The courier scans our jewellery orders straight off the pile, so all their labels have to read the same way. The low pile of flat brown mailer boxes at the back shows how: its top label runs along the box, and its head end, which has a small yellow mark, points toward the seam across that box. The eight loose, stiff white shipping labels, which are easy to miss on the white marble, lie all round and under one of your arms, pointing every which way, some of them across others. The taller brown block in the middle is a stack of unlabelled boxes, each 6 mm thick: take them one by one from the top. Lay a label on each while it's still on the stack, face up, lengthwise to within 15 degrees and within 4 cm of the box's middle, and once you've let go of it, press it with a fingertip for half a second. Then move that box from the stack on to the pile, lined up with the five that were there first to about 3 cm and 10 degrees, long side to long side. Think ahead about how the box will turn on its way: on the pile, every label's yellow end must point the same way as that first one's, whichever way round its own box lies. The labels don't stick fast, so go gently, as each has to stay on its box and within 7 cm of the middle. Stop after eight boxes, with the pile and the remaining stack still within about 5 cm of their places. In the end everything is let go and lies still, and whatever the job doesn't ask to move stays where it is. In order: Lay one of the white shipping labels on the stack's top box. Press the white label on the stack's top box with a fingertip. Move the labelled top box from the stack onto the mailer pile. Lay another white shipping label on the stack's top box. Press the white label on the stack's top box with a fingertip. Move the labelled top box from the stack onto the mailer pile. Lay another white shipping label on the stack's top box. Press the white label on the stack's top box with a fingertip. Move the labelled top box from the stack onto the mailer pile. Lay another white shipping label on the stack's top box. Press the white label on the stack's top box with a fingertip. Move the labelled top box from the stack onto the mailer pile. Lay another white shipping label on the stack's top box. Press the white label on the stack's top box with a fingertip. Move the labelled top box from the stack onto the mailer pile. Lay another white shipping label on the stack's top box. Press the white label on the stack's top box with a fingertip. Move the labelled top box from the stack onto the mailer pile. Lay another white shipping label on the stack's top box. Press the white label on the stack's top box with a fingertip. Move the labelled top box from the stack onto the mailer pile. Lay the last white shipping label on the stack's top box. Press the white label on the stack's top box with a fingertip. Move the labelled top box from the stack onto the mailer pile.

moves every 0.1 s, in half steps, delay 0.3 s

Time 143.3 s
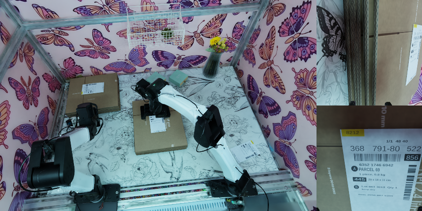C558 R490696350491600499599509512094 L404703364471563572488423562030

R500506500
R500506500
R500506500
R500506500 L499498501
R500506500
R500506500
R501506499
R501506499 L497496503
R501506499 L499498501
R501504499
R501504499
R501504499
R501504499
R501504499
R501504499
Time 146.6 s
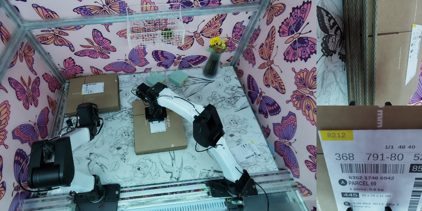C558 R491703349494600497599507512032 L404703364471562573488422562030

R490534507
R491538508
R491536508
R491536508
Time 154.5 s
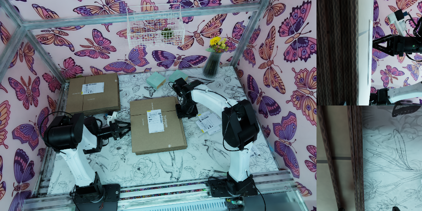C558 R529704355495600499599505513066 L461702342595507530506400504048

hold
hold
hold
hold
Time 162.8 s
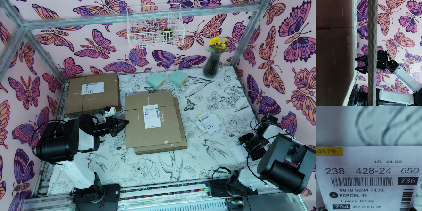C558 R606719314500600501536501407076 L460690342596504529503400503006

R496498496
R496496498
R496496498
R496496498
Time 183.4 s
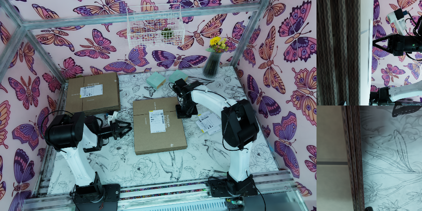C558 R529706355495600498599505511015 L461703343596507528506400504048

R499502499500498500532
R499502499500498500512
hold
hold
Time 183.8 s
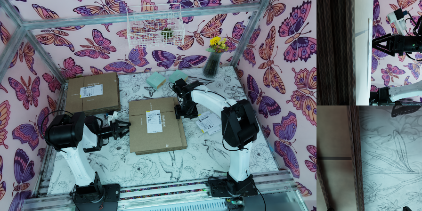C558 R529706355495600499599505511078 L461703343596507528506400504048

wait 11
R506490497 L497500500
R509480498 L496500498500500497500
R513468499500492500500 L494498500500500497460
R517456501500484500500 L493498498502500496460
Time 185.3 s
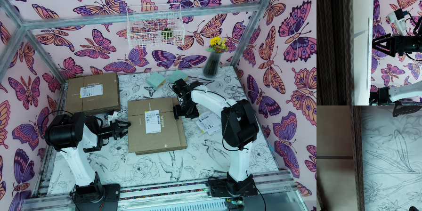C558 R529706355495600499599505512078 L461703343596507528506400504048

R522446507501468501500 L496492498504502496472
R525440510506456503500 L496490498506502497493
R536444507506450503516 L494492497501500499494
R542448505504446502516 L494496497499500499495
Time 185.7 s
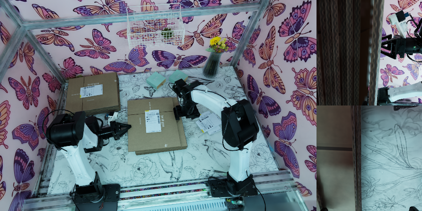C558 R530704354496600496598504520078 L461704343596506528505400504007

R545458505504442502509 L494496497499500499495
R546466506504440502500 L497496497
R548470505504440502500 L499488499
R549474504503440500500 L499480499
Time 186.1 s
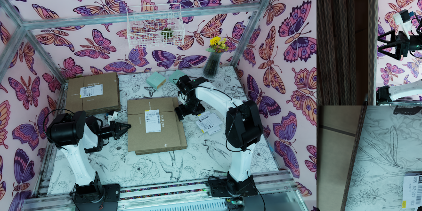C558 R535699354496600495588505547094 L460703343596506527505400503006

R551480499503438500500 L499466499
R553486495501438499500 L499456499500500497495
R554488494501438499500 L500450497
R551488497503438500500 L500450497
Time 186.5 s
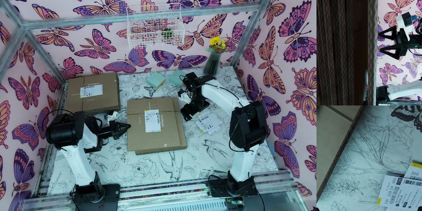C558 R542697356497600496571505570094 L460701343596505528504400504006

R550490498503438500500 L500446497
R548494499503438500500 L500446497
R545498502504438502500 L500456497
R544502503504438502500 L500466497
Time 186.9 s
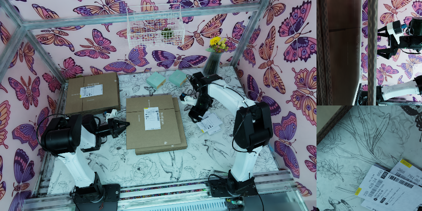C558 R549697355499600495547505588094 L460693343596504528503400504006

R541508503504438502500 L500478500
R537512504507438502500 L500486500
R531518504507440502500 L500488503
R527520505507440502500 L500488503507500499495
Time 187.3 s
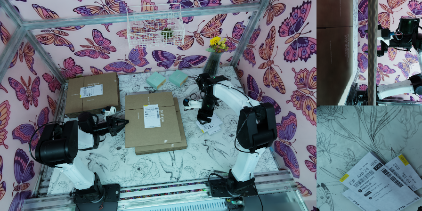C558 R554699355500600494523506597094 L460689342596505528503400506006

R525522510506440503500 L500486503508500500495
R525522510506440503500 L500488503511500500495
R521514508506456503500 L500494500507502502495
R518516505504460502500 L500496500
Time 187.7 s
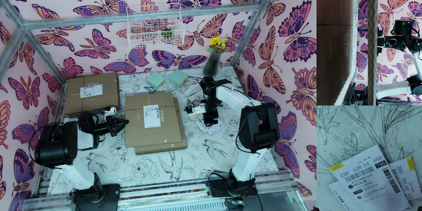C558 R558704354501600495493506600094 L460688342596504528502400507006

R517514504504464502500
R518514502503466500500
R517510501501474501500 L500496503
R518508502501480501500 L500494503
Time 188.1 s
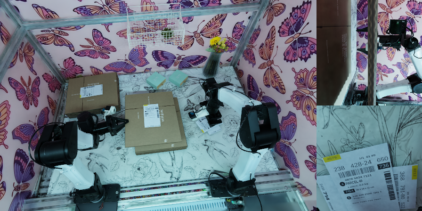C558 R561708355500600496469503595094 L460688342596504527503400505006

R517508501501484501500 L500496503
R520512498500484500500
R519512497499484501500
R516508496499490501500
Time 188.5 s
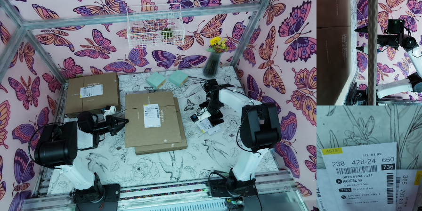C558 R563710355500600498458502591094 L460688343596504527503400503006

R511504498
R509504495
R507504493
R507502493
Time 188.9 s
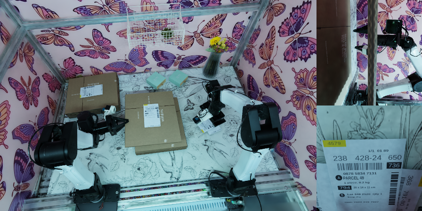C558 R564711356500600499453501588094 L460688343596504527503400504006

R507502493
R506502495
R503502494
R502502493
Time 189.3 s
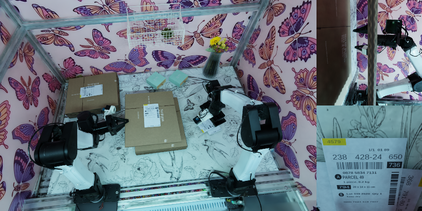C558 R564711356500600499453501588094 L460688343596504527503400504006

R499502493
R499502493
R499500496
hold
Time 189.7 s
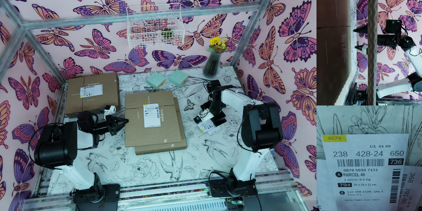C558 R565711355500600498453502589094 L460688343596504527503400504006

hold
hold
hold
hold
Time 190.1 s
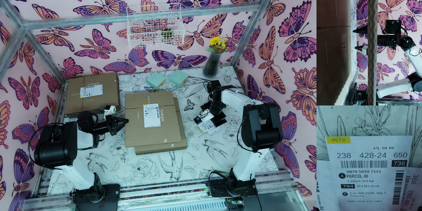C558 R565711355500600497453502588094 L460688343596504527503400504006

R500510503
R500522503
R501530504
R501536504
R500536508
R498536510
R498528513
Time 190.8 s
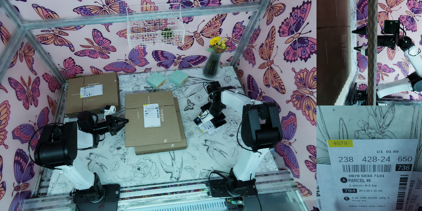C558 R565715354500600496454504589094 L460688343596504527503400504006

R500528511
R498530510
R500526508
R500524508
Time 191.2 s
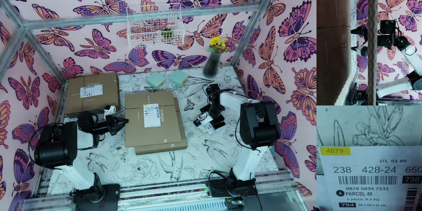C558 R565718354500600496454503589094 L460688343596504527503400504006

R500522506501500499495
R500520506501500499495
R500520506501500499494
R501520504501500499494
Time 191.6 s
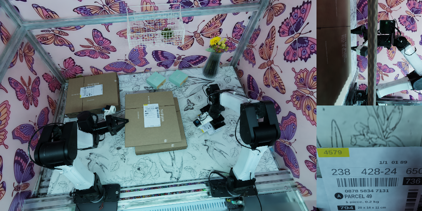C558 R565718354499600497454503589091 L460688343596504527503400504006

R503520503500500497494
R501520501500500497494
R501520501500500497494
R501520501500500497494
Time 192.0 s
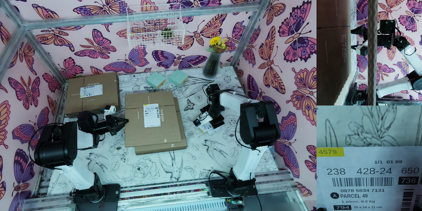C558 R565718355499600498454502589084 L460688343596504527503400504006

R503520500499500499494
R503520500500500497494
R503520500499500499494
R503520500499500499495
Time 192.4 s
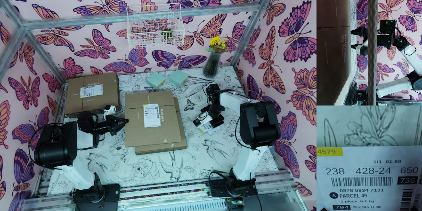C558 R565718355499600498454501589076 L460688343596504527503400504006

R503520500499500499495
R503516500500500497507
R503514500
R503514500
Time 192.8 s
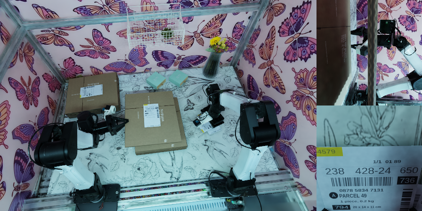C558 R565718355499600498454501589076 L460688343596504527503400504006

R503514500
R503512500
R503510500
R500500500500500500500
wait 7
R500496500 L488500505500490500495
R500492500 L478500512500480500495
R500478500 L461502522499464499495
R500462500 L445504532497452500495
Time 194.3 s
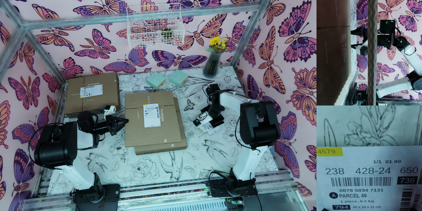C558 R565718355499600498454501589076 L460687343596504527503400503006

R489442500500510500500 L436502540497442500495
R480424502503518500500 L433496545500440500495
R464412508506534500500 L433494545501438501495
R452408506506546500500 L430494545501436501495
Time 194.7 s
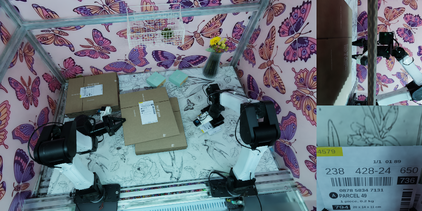C558 R565716354500600495455504589076 L453688347588504547502400505006

R442416502506556500500 L427494545501434501495
R439424496504560499500 L423490543504434502495
R437432493503564500500 L419486545506432503495
R432436497504566499500 L416482545506432503495
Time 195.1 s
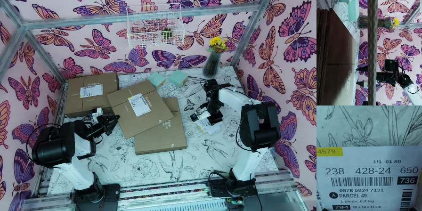C558 R559707355499600496469503595076 L446689352575506566501400508006

R431448498506568500500 L415482543506432503495
R428460498504568499500 L415482540507432505495
R427476497503568500500 L418484538506432503495
R426484500501568499500 L418484535506432503495
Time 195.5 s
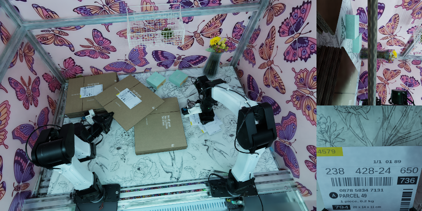C558 R549701354499600497497503600076 L436689358553508584500400509006

R425492501501568499500 L419482533506432503495
R423492502501568499500 L416480533508430503495
R422490504504568499500 L412478534508430503495
R422488504506568500500 L411476536508430503495
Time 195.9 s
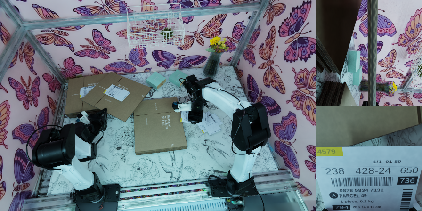C558 R537699353499600496526504597076 L426690364527510596499401511006

R422490504506568500500 L408482533506430503495
R423490505506568500500 L410490529504430502495
R423490505504568499500 L418504521499436501495
R422490504504568499500 L429516514497444500495
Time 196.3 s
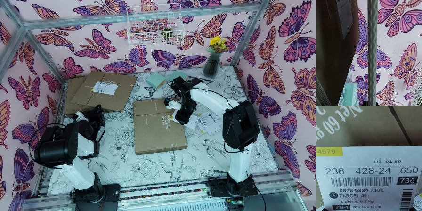C558 R524699352499600496556503583076 L415687371494506600499400506006

R421490502504568499500 L449526503494460500495
R422492501504568499500 L465536497493474498495
R424492500504568499500 L478538493493482498495
R424492500504568499500 L485534495494488500495
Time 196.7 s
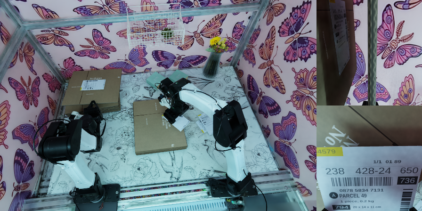C558 R512700352499600497578502563076 L406690374473508596498400508006

R424494500504566499500 L489520497500490500495
R425494498504566499500 L490508498503492500495
R434508496504558499500 L492506497501492501514
R444518495503552500500 L493504495500492500514
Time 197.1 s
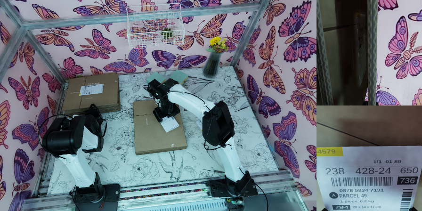C558 R500700352499600498593502537076 L405696374470513595497401512006

R465524497503536500500 L492504497485494498514
R479524503503524500500 L492504500469494496500
R484510509507514502519 L491500502456494494506
R486504508507508502519 L493506501447494492505
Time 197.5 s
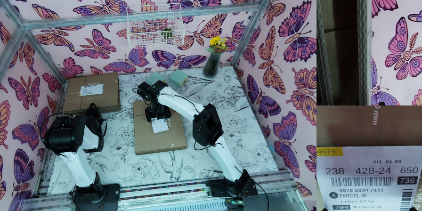C558 R494704351500600496598500518076 L405697374470514594497401513020

R487504507507504502512 L493534493435494492507
R488504505506502500500 L494560481425494490505
R488490505 L494570467423494490500
R488472505506502500500 L496566457423494490500
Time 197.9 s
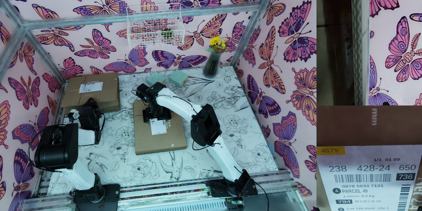C558 R493705351500600497599501513094 L405689378470526592494404526028

R490466507506502500500 L500556441441496495500
R491464505 L504546431459496497500
R496474501 L503538432475496499500
R497486497503500500500 L501530439482496501500
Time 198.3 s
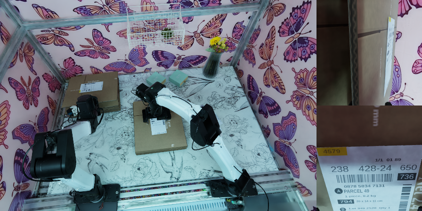C558 R492702352499600498599502513094 L405694376472555579490417554030

R495494494503500503500 L499522449487496501500
R492496494 L499518455489496502500
R487488495504500507500 L499516457491496502500
R482476501507500513500 L498516459491496502500
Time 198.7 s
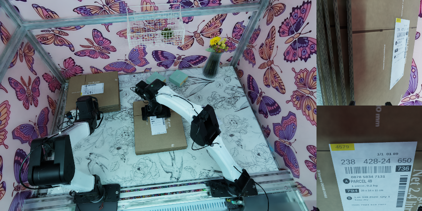C558 R492701351499600497599501512094 L406696370473559576489420559030

R483476502507500510500 L497516464491496502500
R480468499506500516500 L496514471491494502500
R475460499508500520500 L495514477491494502500
R477460499509500519500 L495516477491496502500
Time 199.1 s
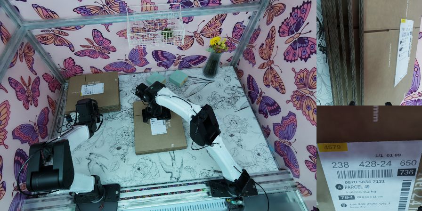C558 R493705350500600494599501512094 L406697367473560576489420559030

R480456505511500517500 L495514477491496502500
R481456509511500515500 L495514477491496502500
R483458508511500512500 L495512480491496502500
R486460508509500510500 L495510486494496503500
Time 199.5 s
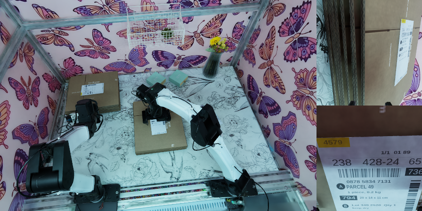C558 R491705349496600494599505512094 L406697366473560575488421560030

R487460507509500510500 L495506491
R488462505508500509500 L497504494
R490472504507500507500
R494488503
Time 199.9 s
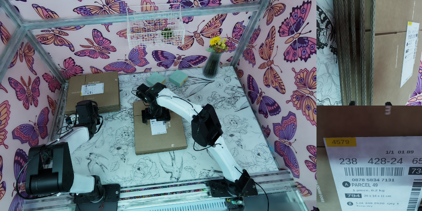C558 R491702349494600495599507512094 L406699364471562573488422562030

R496500501
R499504501
R500504500
R500504500
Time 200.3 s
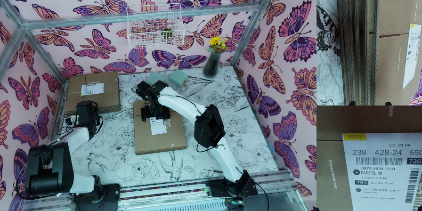C558 R490699350491600498599509513094 L406699364471562572488422562030

R500504500
R500504500
R500504500
hold
hold
R500504500
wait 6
R500504500500500500460
R500506500500500500460
R500506500499500499460
R501506499499500499477
R503506497499500499487
